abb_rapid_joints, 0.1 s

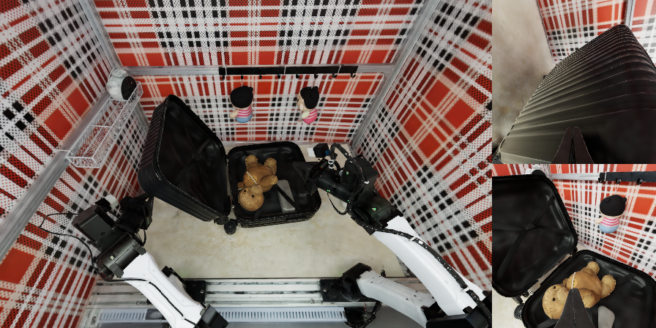R joints 27 56 56 -11 -17 -3, 293 -104 366, 71 68 -19, 69 -72 -2, 0. L joints 53 36 49 -43 57 -57, 220 356 319, 95 -14 -28, 26 -15 95, 0. Camera -121 55 878, 64 0 -77, -1 -100 -1
T_ROB_R: MoveAbsJ [27.4,56.1,55.8,-11.0,-16.5,-3.4], vmax, fine, tool0;
T_ROB_R: g_MoveTo 0.0;
T_ROB_L: MoveAbsJ [52.9,35.8,48.6,-43.1,57.5,-57.3], vmax, fine, tool0;
T_ROB_L: g_MoveTo 0.0;

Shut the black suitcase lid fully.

T_ROB_R: MoveAbsJ [25.2,55.2,53.3,-3.5,-24.2,-3.0], vmax, fine, tool0;
T_ROB_L: MoveAbsJ [40.6,33.6,53.2,-38.6,47.3,-67.6], vmax, fine, tool0;
T_ROB_L: g_MoveTo 0.1;
